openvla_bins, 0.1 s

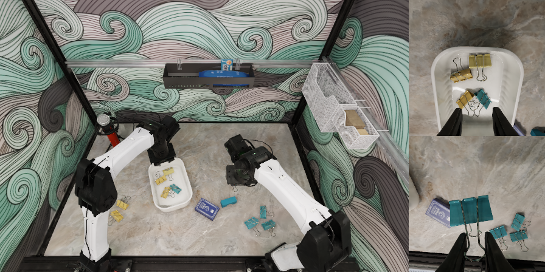R 122 167 800, -5 41 91, 100 -1 6, 19. L -172 112 905, -3 53 84, 93 -29 21, 37. Camera 893, 0 -66 -75

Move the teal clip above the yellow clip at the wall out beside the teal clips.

137 131 126 126 131 129 0 129 129 131 128 127 127 102
